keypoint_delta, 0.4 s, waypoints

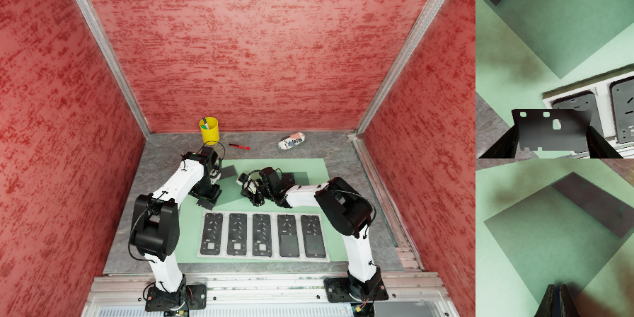R 12 865 471, -72 61 32, 39 -1 92, 4. L -135 787 401, -1 100 -2, 92 0 -39, 67. Camera 883, -1 79 61, 100 2 0

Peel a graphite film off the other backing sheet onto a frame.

R500505498505505502502506494 L553498416465503476556497557
